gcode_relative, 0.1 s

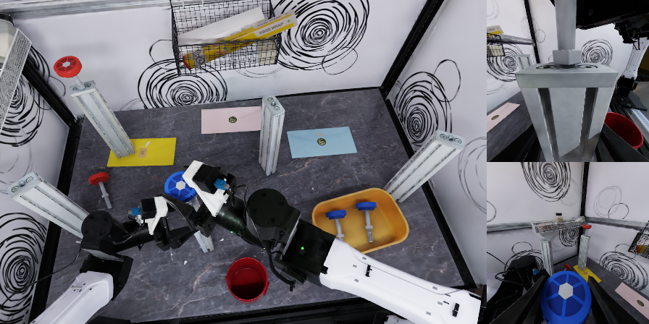R 247 122 384, 49 87 0, 87 -49 0, 58. L 248 116 239, 30 -95 3, -95 -30 -2, 61. Camera 15 4 865, 50 1 -87, -1 -100 -1

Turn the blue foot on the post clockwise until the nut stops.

T1 G91 G1 X-0.9 Y-1.0 Z-0.2 A0.0 B0.1 C-4.1 S39.3
T2 G91 G1 X-0.5 Y0.4 Z0.0 A0.0 B0.0 C0.0 S39.1
